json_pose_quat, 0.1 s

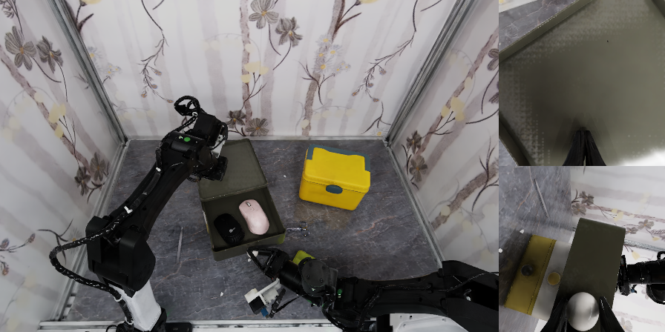R 166 37 178, 58 80 -16, -7 24 97, 29. L 398 151 223, 43 -14 -89, -31 -95 1, 0. Camera -119 61 886, 63 -1 -78, -1 -100 1
{"right": {"position": [0.166, 0.037, 0.178], "rotation": [0.260, 0.161, 0.744, 0.594], "gripper": 0.029}, "left": {"position": [0.398, 0.151, 0.223], "rotation": [0.039, 0.961, -0.152, 0.229], "gripper": 0.000}}

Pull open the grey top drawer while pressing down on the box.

{"right": {"position": [0.165, 0.037, 0.175], "rotation": [0.257, 0.160, 0.747, 0.592], "gripper": 0.020}, "left": {"position": [0.394, 0.155, 0.217], "rotation": [0.032, 0.965, -0.151, 0.212]}}
